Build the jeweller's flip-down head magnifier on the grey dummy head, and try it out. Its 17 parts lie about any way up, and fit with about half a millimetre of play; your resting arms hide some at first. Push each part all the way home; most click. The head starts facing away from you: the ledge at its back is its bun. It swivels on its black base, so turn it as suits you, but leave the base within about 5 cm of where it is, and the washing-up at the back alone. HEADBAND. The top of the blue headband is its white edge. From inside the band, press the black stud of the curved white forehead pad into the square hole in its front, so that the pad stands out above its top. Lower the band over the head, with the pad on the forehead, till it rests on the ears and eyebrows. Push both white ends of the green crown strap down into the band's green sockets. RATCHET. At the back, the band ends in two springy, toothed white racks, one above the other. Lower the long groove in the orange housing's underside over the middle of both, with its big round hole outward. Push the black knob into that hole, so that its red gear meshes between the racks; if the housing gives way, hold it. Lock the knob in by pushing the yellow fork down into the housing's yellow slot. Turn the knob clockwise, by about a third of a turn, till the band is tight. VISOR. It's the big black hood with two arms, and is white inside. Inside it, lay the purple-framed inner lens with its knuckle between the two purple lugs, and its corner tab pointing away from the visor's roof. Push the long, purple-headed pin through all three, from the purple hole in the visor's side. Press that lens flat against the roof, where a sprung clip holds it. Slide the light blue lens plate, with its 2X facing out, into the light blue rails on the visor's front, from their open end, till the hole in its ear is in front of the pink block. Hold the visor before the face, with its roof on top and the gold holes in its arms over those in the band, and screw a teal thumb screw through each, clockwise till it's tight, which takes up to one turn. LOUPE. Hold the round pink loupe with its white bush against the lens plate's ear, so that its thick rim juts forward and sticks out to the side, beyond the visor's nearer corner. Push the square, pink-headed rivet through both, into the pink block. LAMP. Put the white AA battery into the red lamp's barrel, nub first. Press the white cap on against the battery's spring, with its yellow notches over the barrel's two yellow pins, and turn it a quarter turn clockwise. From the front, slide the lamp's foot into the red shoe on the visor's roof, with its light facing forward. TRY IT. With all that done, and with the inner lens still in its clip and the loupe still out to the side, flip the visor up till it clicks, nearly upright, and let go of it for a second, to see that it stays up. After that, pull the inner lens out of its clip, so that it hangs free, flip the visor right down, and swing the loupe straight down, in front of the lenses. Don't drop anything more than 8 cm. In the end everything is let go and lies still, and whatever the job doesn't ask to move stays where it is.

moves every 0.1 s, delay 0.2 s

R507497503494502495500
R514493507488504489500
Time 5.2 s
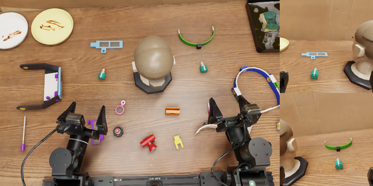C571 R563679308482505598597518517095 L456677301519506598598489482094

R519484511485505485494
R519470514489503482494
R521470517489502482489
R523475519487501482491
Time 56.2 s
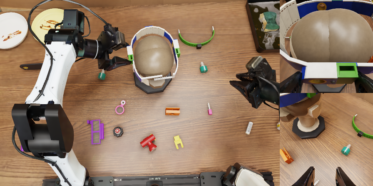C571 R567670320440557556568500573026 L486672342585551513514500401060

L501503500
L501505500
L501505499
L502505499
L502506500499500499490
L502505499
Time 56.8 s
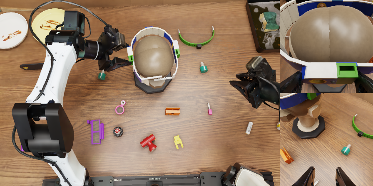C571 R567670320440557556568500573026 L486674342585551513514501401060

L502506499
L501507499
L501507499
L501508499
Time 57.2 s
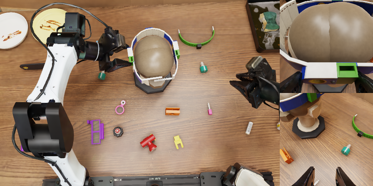C571 R567670320440557556568500573026 L486675342586550513514501401060

L501508500
L501507500
L501508500
L501509500
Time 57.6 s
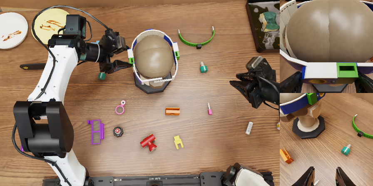C571 R567670320440557556568500573026 L486677342586550513514501401060

L501508499
L501508499
L501508500
L501508500
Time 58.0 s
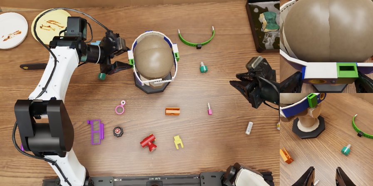C571 R567670320440557556568500573026 L486680342586550513514501401060

L501509499
L501509499
L501507499
L501505499
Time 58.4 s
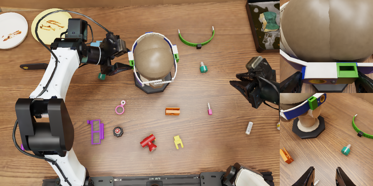C571 R567670320440557556568500573026 L486682342586550513514501401060

L501503500
L501503500
L501503500
L501502500
L501502500
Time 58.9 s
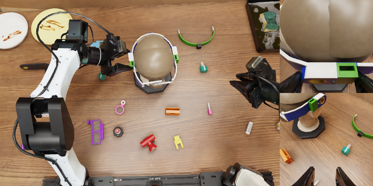C571 R567670320440557556568500573026 L486683342586550513514501401060

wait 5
L500501500500499501531
L500501500500499501531
L499502499500499501524
hold
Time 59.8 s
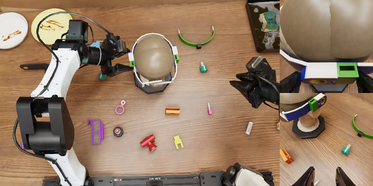C571 R567670320440557556568500573026 L486683343586549513515501401076

hold
hold
L499498501
L499498500
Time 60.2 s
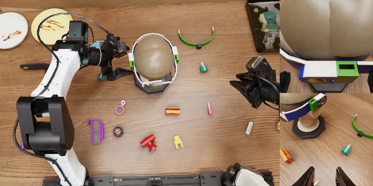C571 R567670320440557556568500573026 L486684342586549513515500401089

L499498500
L499498500
L499497500
L500497500
L500497500
L500496500
